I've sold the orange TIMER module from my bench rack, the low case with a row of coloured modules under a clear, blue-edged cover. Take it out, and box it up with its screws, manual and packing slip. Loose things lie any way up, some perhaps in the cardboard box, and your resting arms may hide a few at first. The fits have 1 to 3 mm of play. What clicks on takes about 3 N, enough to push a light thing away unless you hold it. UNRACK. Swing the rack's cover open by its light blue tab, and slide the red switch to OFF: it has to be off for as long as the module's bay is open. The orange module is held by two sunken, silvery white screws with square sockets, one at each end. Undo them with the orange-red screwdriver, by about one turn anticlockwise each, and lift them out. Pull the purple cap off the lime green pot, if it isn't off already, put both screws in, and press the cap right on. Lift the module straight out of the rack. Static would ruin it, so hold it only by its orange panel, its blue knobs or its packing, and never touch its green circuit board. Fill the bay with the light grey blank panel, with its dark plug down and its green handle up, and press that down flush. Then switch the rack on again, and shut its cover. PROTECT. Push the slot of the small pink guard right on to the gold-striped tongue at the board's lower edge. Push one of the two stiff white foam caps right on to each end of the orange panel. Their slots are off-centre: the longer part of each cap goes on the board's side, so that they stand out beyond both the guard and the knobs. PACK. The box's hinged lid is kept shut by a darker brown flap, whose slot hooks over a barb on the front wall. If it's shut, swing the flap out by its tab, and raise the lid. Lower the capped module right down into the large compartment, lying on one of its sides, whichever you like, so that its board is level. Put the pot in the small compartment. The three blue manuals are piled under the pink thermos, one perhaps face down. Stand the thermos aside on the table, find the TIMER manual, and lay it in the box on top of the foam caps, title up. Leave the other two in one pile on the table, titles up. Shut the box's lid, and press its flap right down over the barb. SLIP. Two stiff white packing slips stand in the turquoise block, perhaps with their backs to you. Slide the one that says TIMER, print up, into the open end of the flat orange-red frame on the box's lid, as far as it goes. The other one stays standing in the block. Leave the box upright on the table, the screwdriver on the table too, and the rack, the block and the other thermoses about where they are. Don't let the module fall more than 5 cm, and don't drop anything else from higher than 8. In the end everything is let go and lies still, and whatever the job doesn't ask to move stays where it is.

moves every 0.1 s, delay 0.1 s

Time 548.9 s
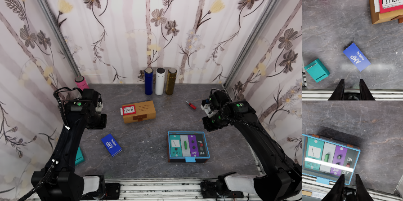C551 R571670342493597524596500527019 L437671344500597525600499501025

hold
hold
hold
hold
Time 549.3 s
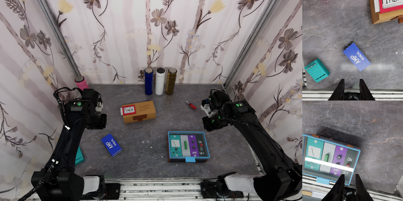C551 R571671342493597524596500527019 L437671344500597525600499501025

hold
hold
hold
hold
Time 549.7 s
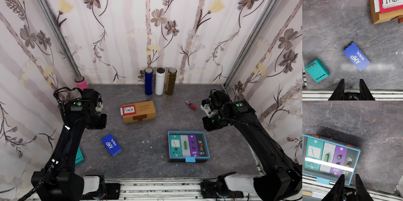C551 R571671342493597524596500527019 L437671344500597525600499501025

hold
hold
hold
hold
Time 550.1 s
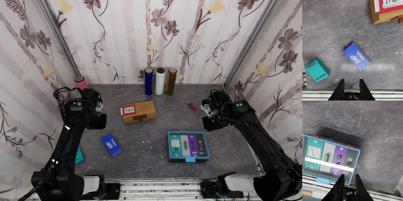C551 R571671342493597524596500527019 L437671344500597525600499501025

done
